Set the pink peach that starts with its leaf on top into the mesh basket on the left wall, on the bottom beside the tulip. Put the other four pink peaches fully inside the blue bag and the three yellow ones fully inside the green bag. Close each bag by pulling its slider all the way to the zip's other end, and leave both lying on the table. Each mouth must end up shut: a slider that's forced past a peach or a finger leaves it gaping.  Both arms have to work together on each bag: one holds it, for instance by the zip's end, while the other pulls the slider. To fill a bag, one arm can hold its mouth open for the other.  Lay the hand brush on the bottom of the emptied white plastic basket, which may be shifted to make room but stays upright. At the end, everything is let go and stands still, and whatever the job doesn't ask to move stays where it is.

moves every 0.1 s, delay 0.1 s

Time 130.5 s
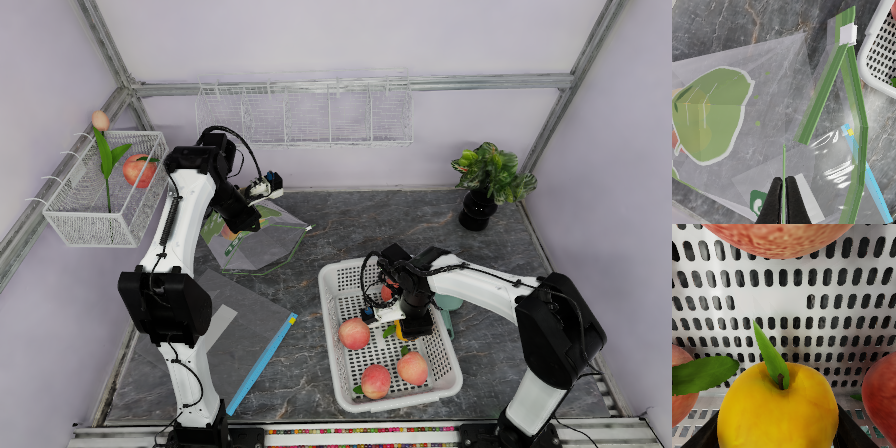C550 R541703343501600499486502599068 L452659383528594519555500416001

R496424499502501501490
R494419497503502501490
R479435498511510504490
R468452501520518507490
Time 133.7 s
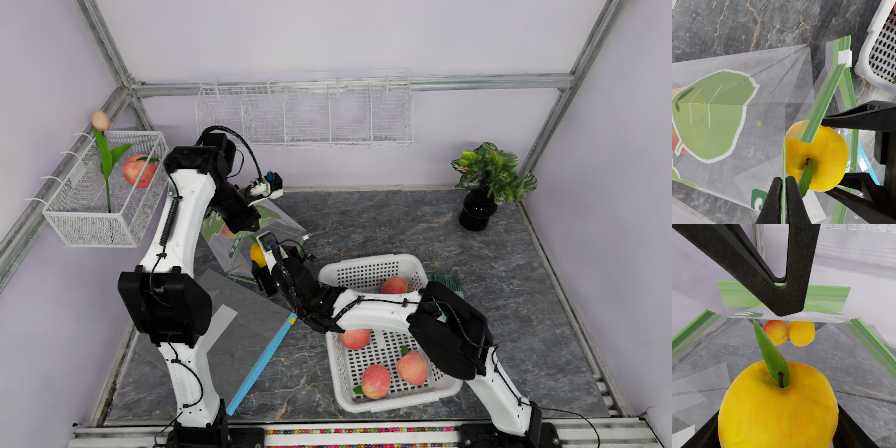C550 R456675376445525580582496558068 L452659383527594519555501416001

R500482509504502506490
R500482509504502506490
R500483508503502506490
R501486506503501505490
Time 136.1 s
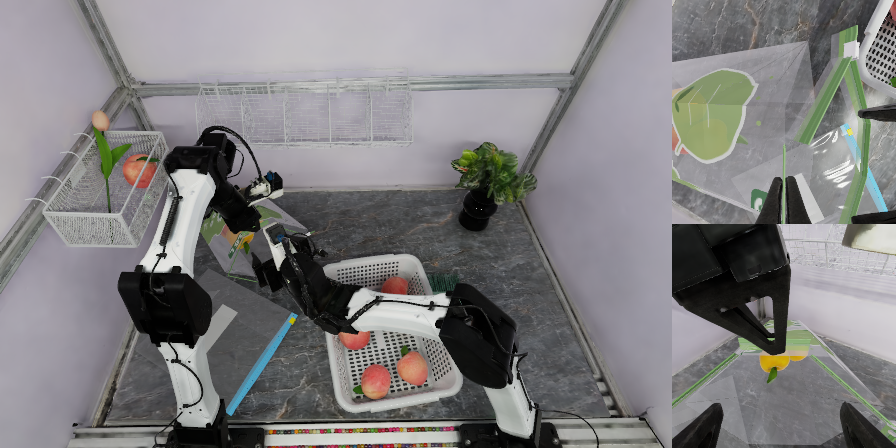C550 R464654369442519579581500559085 L452659383528594519555500416001

R573488490475469503500
R563510500465475506500
R540518495458482509500
R516519484452488513500
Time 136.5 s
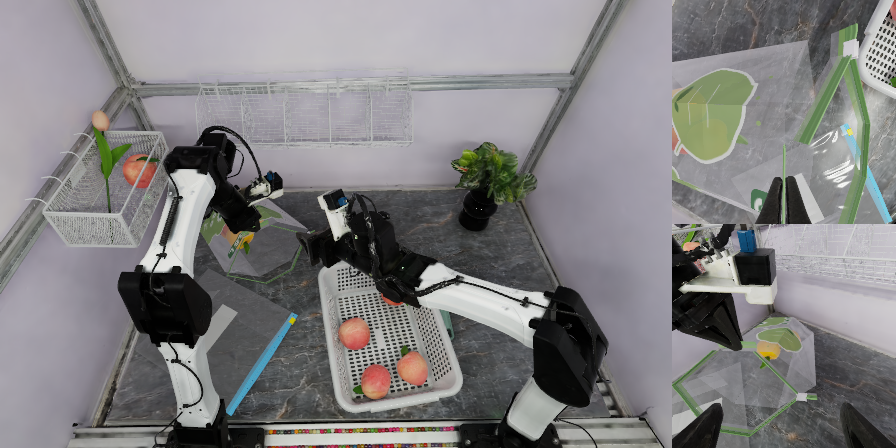C550 R489649376430531565571521567085 L452659383528594519555500416001

R508514481448494515500
R513505491448501516500
R518506499446505515500
R518514501444506513500
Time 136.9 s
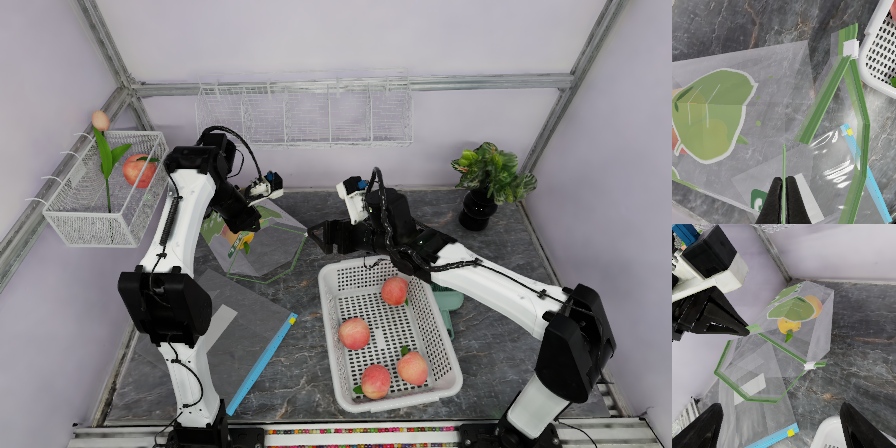C550 R492648376423544547564559549085 L452659383528594519555500416001

R517518500443506513500
R517517498443506513500
R517514497443507513500
R516510497444507514500
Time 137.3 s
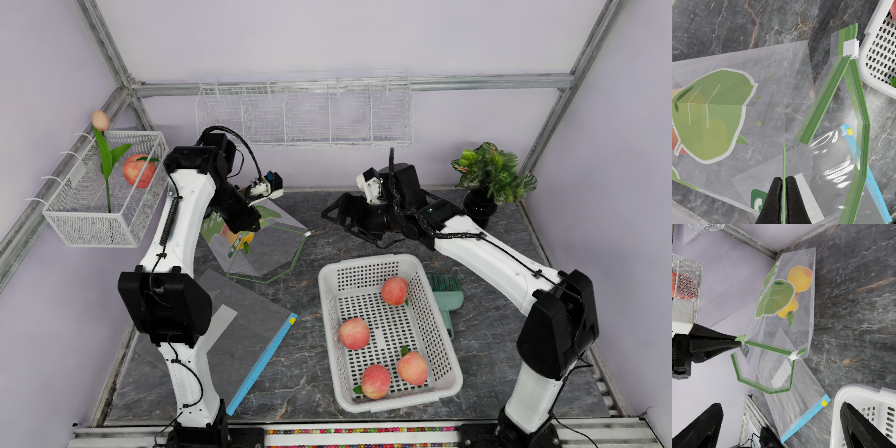C550 R499651382421553531558582507085 L452659383528594519555500416001

R514508497444507514500
R510508495445507514500
R506508494447506514500
R494512497459503511500
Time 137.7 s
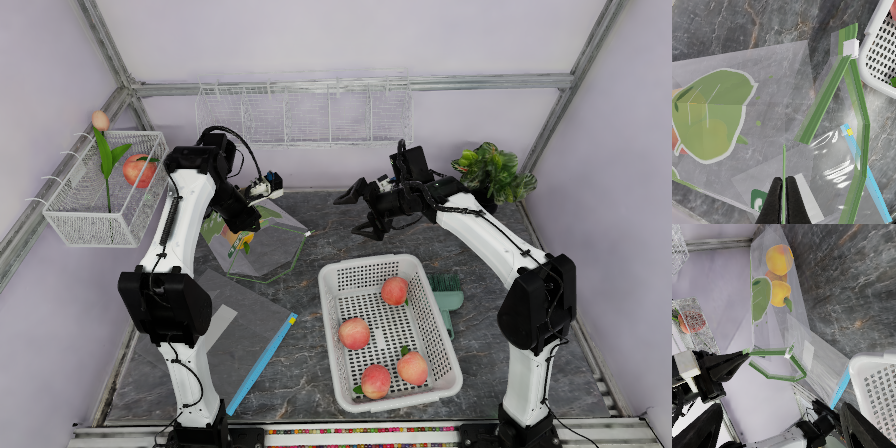C550 R503654387416553514545581461085 L452659383528594519555500416001

R483515502471501508500
R475516503483499505500
R473515503489499503500
R478507497493498503500
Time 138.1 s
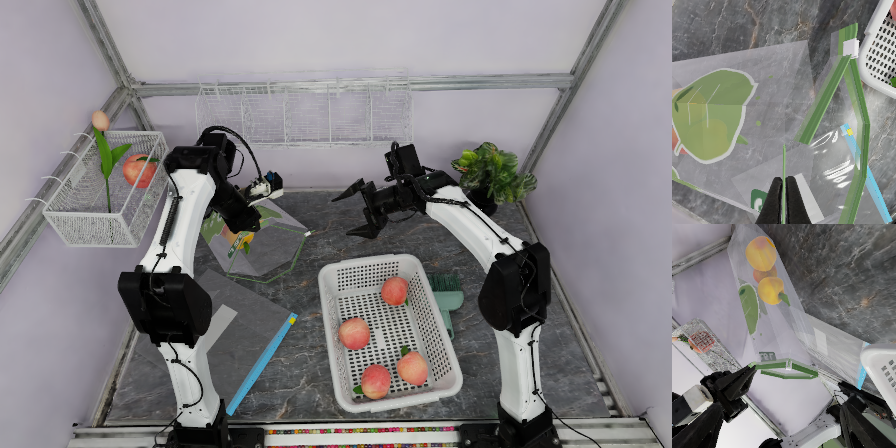C550 R499660392415552506539572443085 L452659383528594519555500416001

R485499495496497503500
R493495495498498503500
R496495495498498503500
R497497494498498502500
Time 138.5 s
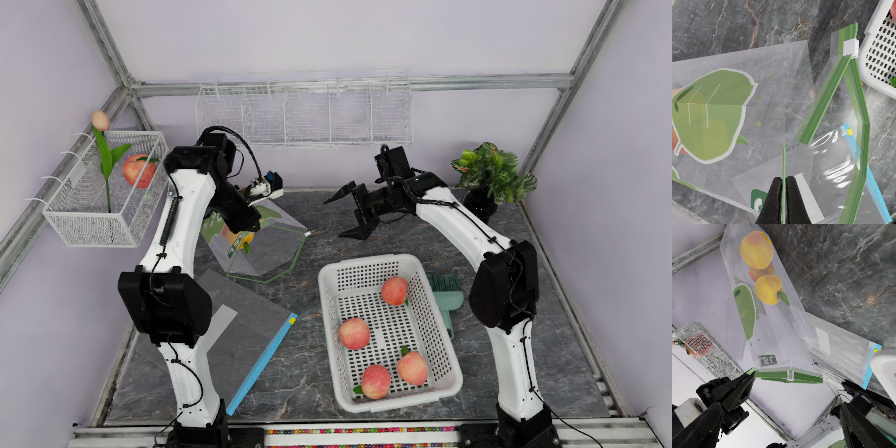C550 R496661392414551506539572442085 L452659383528594519555500416001

R497498494498498502500
R497498494498498502500
R498499495
R498500496
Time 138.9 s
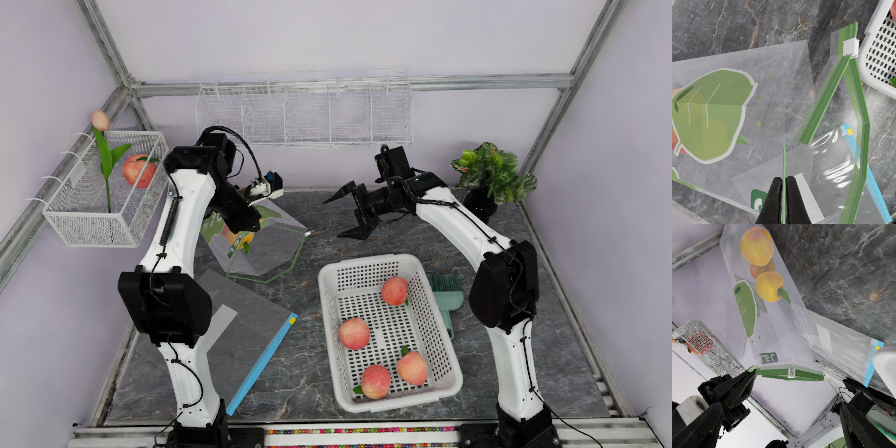C550 R495660391413550504538572442085 L452659383528594519555500416001

R499500497
R499501498
hold
hold
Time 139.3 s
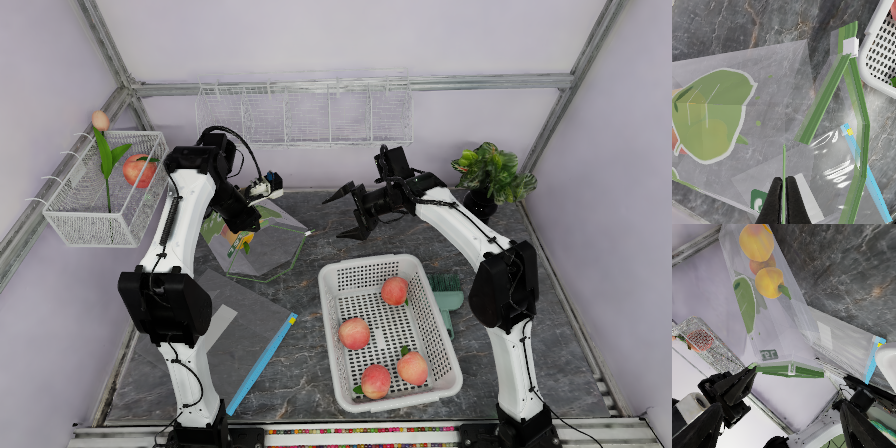C550 R495660391413549503538572442085 L452659383528594519555500416001

hold
hold
hold
hold
R494507501499500498460
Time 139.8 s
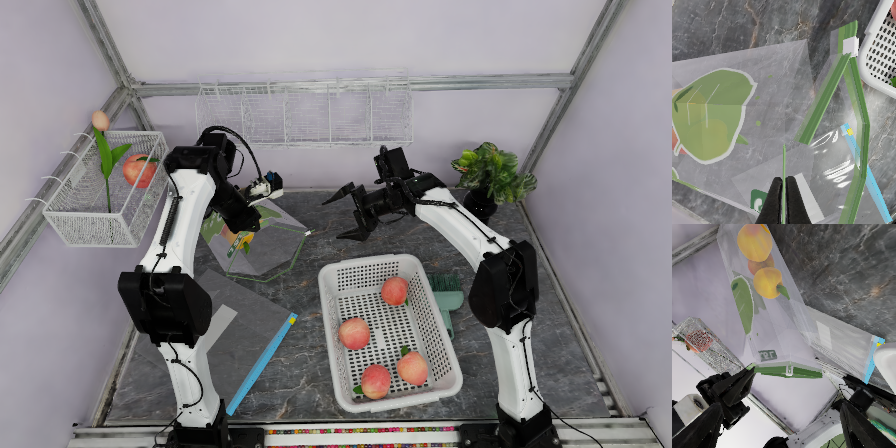C550 R495660391413549503538571441085 L452659383528594519555500416001

R488514502497500497460
R482521503496500497464
R480526504495501496485
R483524505496502496492
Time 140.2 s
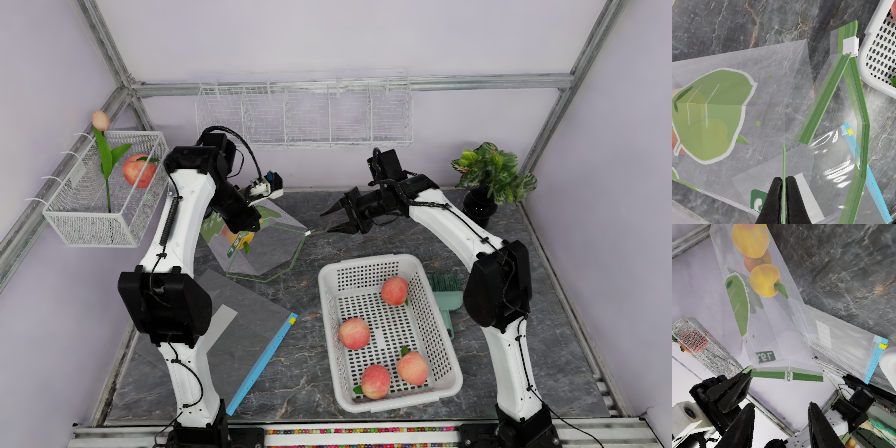C550 R491663390413550500540570441036 L452659383528594519555500416001

R485517507499502497500
R486510508501503499500
R486507509502503499500
R490506509502502499500
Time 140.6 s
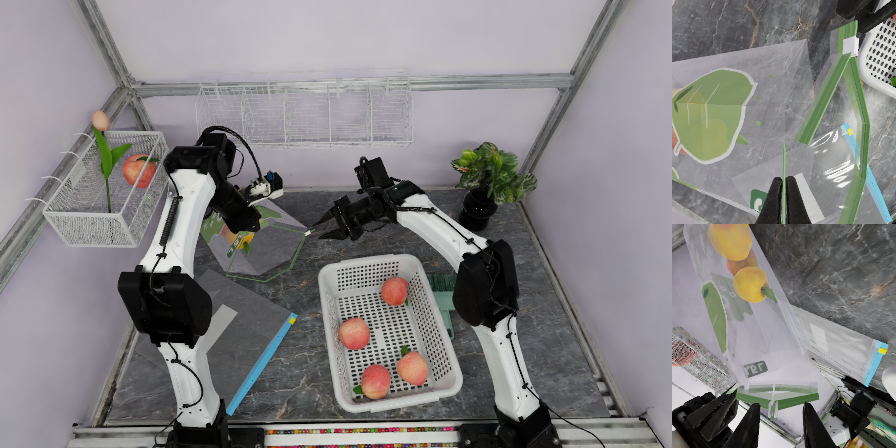C550 R486669389414552498542567438032 L452659383528594519555500416001

R494507508
R498505508
R500503508
R499503508
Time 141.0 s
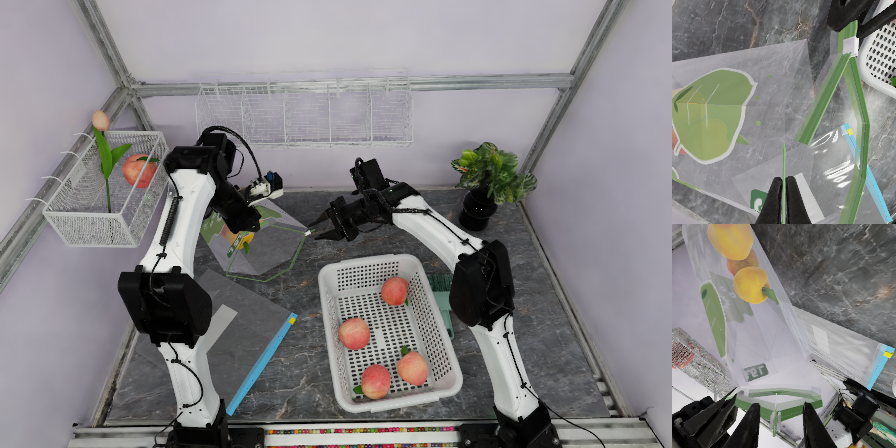C550 R484670389414552498542567438032 L452659383528594519555500416001

R500503508
R500504506
R501504503
R501502502
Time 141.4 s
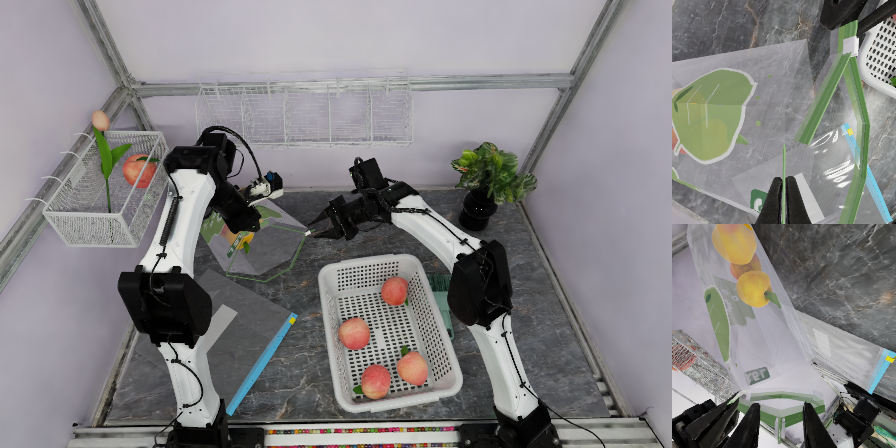C550 R483670391415552500541567439032 L452659383528594519555500416001

hold
hold
hold
R501499500500500501468
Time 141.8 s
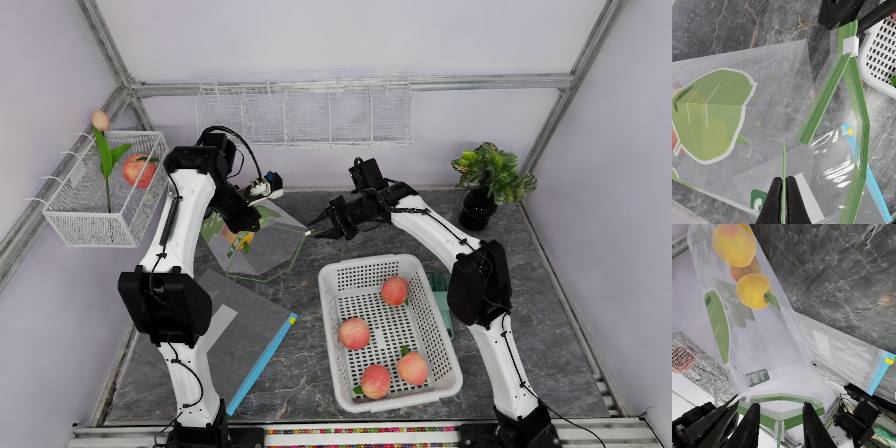C550 R484671391415553500541567439032 L452659383528594519555500416001

R501500500500500501468
R500500500500500500487
hold
hold
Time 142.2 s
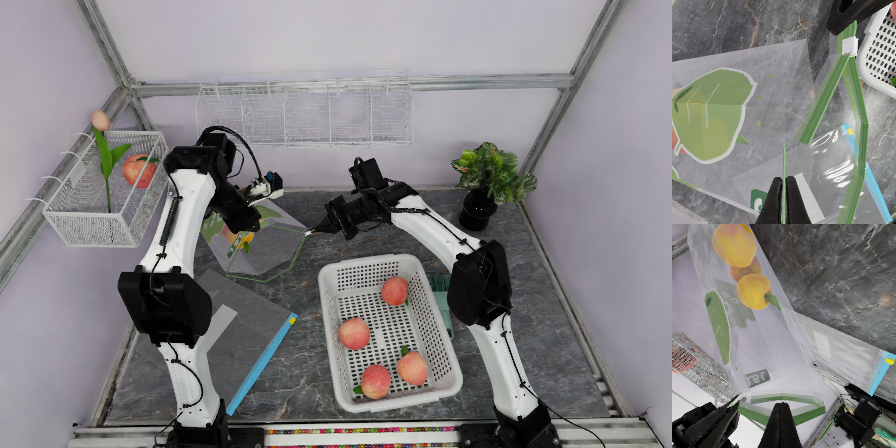C550 R484671391415553500541567439002 L452659383528594519555500416001

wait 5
R500500499500500500521
R500500500500500500521
R500500500500500500515
hold
hold
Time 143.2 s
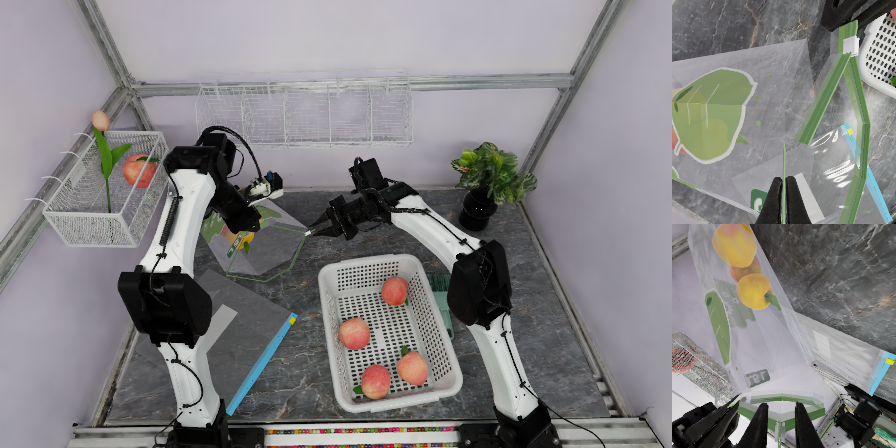C550 R484671391415553501541567439021 L452659383528594519555500416001

hold
R499500498
R497500497
R497500497
R497499497
R497499497
R497499497
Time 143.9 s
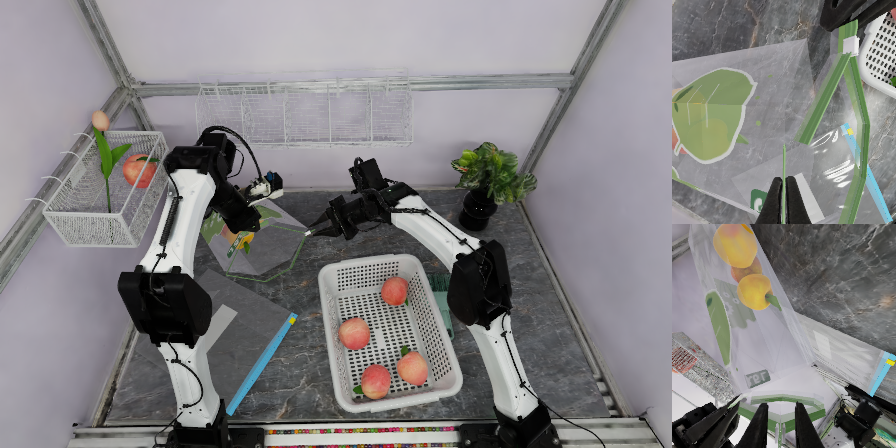C550 R483671391415553501541567439021 L452659383528594519555500416001

R498499497
R497499497
R498499497
R499499498
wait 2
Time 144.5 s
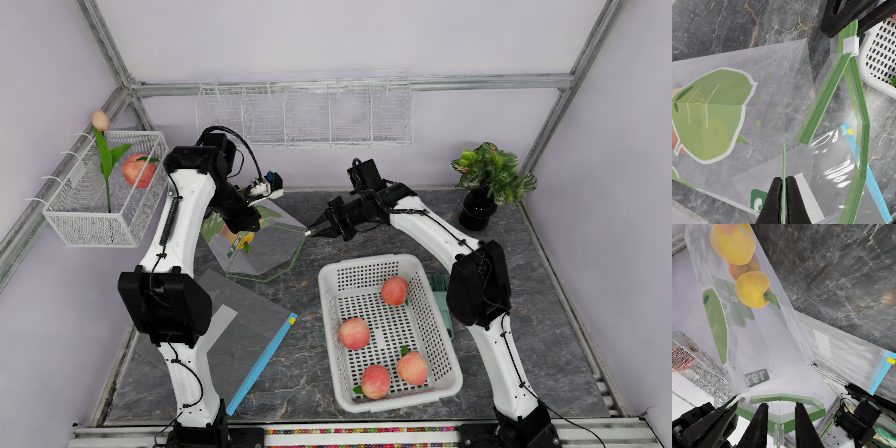C550 R483671390415553500541567438021 L452659383528594519555500416001

hold
hold
R501498500500500501478
R501498500500500501478
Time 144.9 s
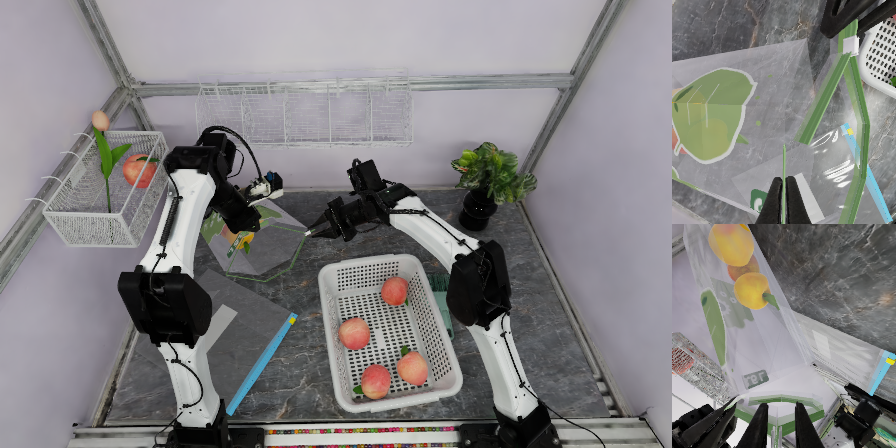C550 R483671390415553500542567438014 L452659383528594519555500416001

R500497500500500501492
R501497500
R501497500
R501497500
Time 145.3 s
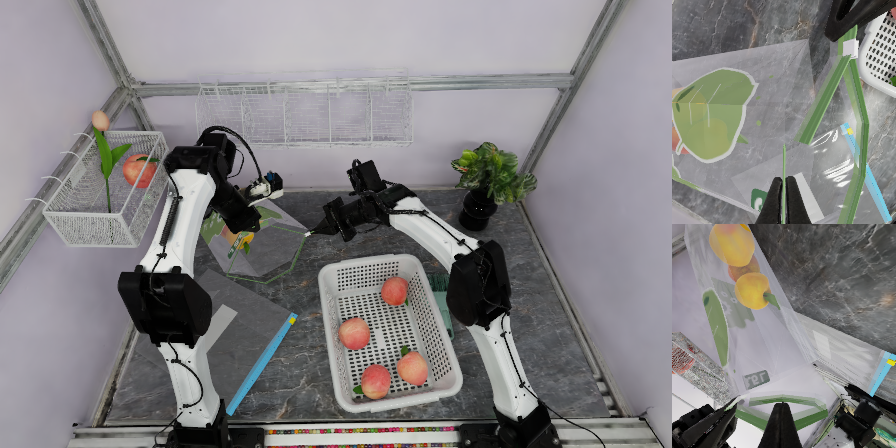C550 R483671390415553500541567438002 L452659382528594518555500416001

R501497500
R501497500
R501497499
R501497499
R500497499
R500497499
R500497499
R500497499
R500497499
R500497499
R500497499
R500498499
R500497499
R500497500
R500498500
R500498500 L500500500500500500533
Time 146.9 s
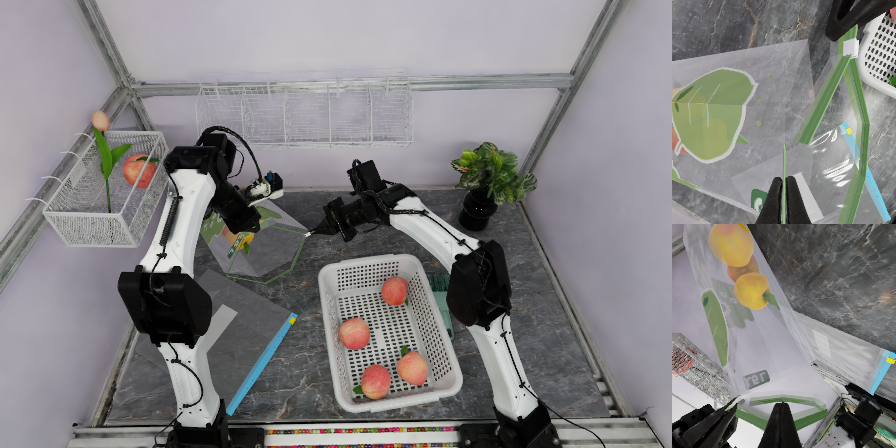C550 R483671390415553500541566438002 L452659382528594518555500416001

R499498500 L500500500500500500533
R499498500 L499500500500500500522
hold
hold
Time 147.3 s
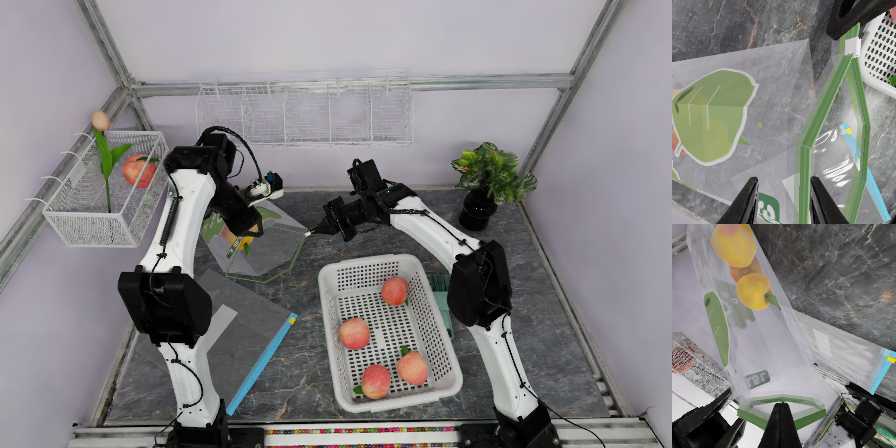C550 R483671390415553500541567438002 L452659382528594518555500416033

hold
L501493499505500503500
L502487498510500507500
L504475495519500513500
L507465493527499517500
R503492499 L520459491532501512500
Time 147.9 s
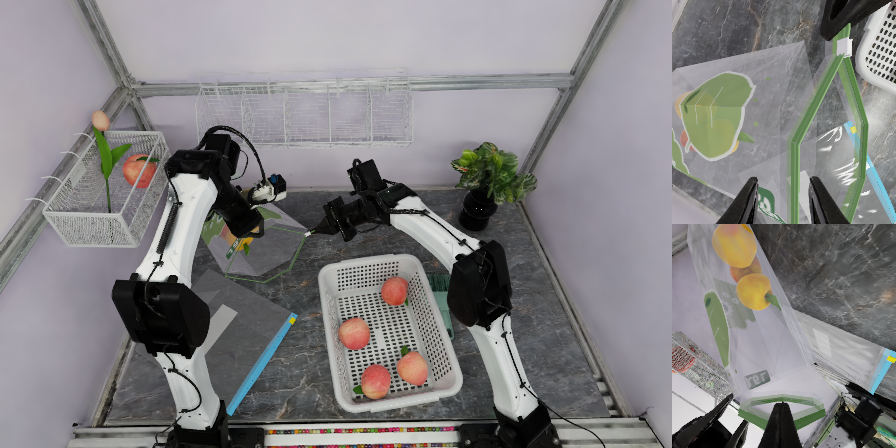C550 R483671390415552500541567438002 L455655379520594529552515416033

R506483497 L530458492535502506500
R509473494 L539466495536503501500
R510464492 L545473498537504498500
R513460491502500500499 L546483502536505496500
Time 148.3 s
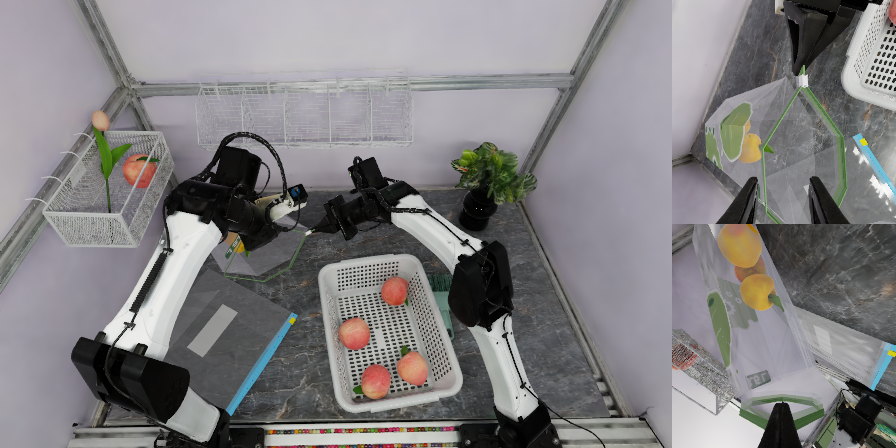C550 R483665389415552500541567438002 L468645370521581555542543420033

R514462491 L546487507536506494500
R515470491 L537489512532504494500
R513477492 L530487515529503494500
R510489494 L518482517522500495500
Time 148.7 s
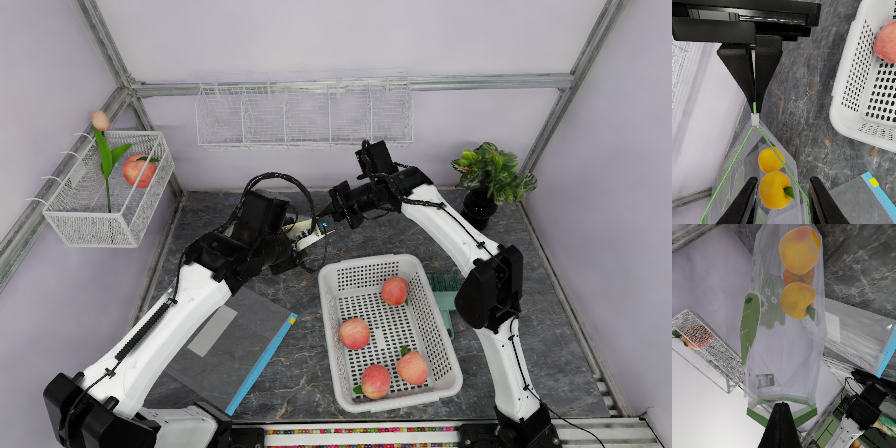C550 R486653387414551501540569440002 L481648367531565570535560429033

R507498496 L509481515516498496500
R505502498 L503481513512497497500
R505503499 L500487509508498498500
R504502500 L500492506506498499500
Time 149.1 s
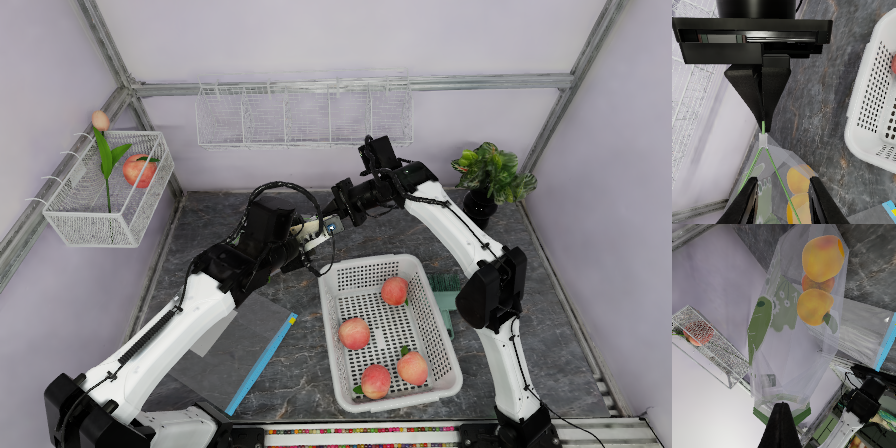C550 R487651386414551500540568439002 L484645369532557576537566434033

R504502500 L499494505505498499500
R503502501 L499495504504499499500
R502501501 L500497502
L500498501
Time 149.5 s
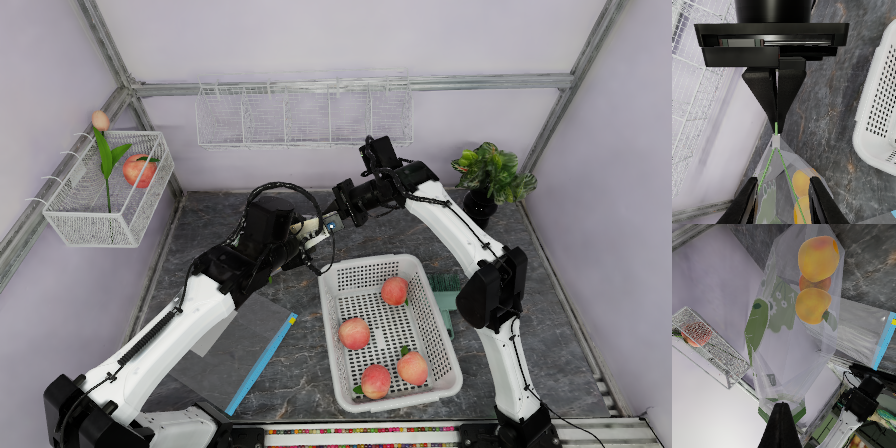C550 R488652386415552500541567439002 L483643370532553578538568438033

hold
hold
hold
hold
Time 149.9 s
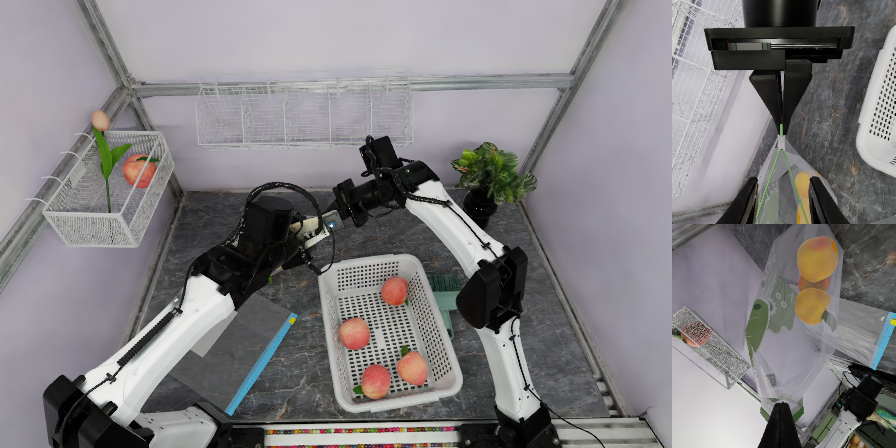C550 R488652385415552500541567439002 L484643371532552579538569439033

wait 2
L502505507
L504509514
L506511519
L508515522
L507513521
L507509518
